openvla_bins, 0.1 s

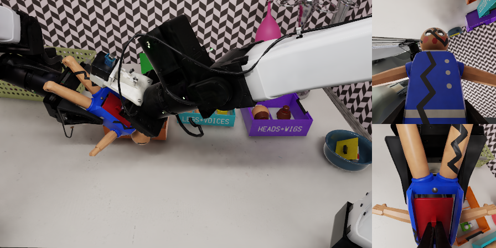R -115 -23 505, -70 14 69, 30 -83 48, 4. L -160 -35 516, 92 38 6, 31 -82 48, 60. Camera 480, 3 -76 -65

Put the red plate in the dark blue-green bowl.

131 127 125 128 128 128 0 128 128 128 128 128 128 51
